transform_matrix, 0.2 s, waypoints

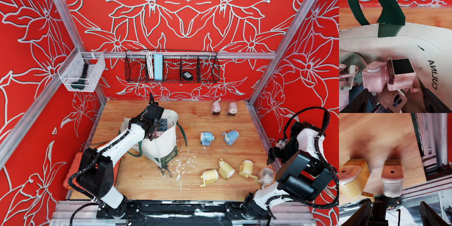R 172 -460 136, -17 8 -98, -40 -92 0, 69. L 391 131 180, 64 -12 -76, -9 -99 8, 77. Camera -135 67 880, 65 0 -76, 0 -100 0
right matrix: 0.899 -0.402 -0.173 0.172 -0.394 -0.916 0.080 -0.460 -0.190 -0.004 -0.982 0.136; gripper: 0.069
left matrix: 0.763 -0.093 0.639 0.391 -0.022 -0.993 -0.119 0.131 0.646 0.077 -0.760 0.180; gripper: 0.077

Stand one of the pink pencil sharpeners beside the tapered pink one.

right matrix: 0.902 -0.399 -0.164 0.171 -0.392 -0.917 0.077 -0.457 -0.181 -0.005 -0.983 0.143; gripper: 0.070
left matrix: 0.763 -0.088 0.640 0.391 -0.010 -0.992 -0.124 0.131 0.646 0.088 -0.758 0.180
